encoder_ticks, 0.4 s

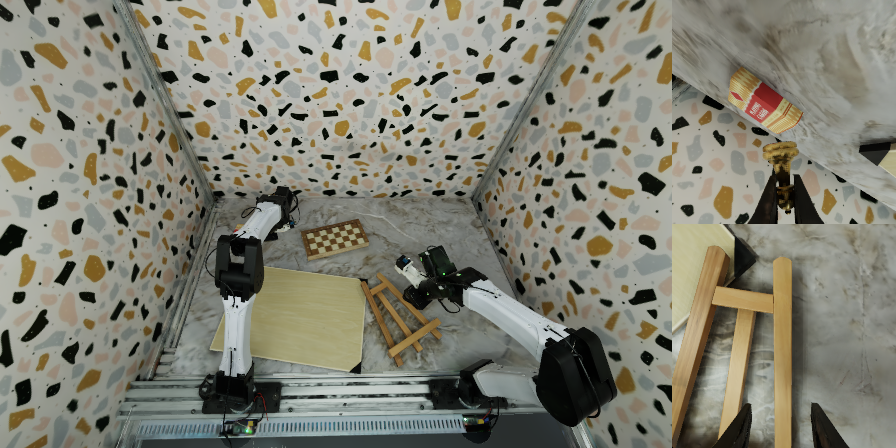R joints 22 74 46 -38 -7 -15, 259 -179 90, 32 25 -91, 62 -78 0, 42. L joints -9 132 113 -62 -41 58, 493 334 91, 22 61 -76, -84 -27 -47, 11. Camera -117 75 888, 63 -3 -77, -2 -100 2
2298,2894,2568,1614,1972,1878,42,1945,3553,3336,1346,1587,2709,11

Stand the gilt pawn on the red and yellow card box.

2298,2894,2568,1614,1972,1878,42,1986,3645,3495,1298,1551,3003,0
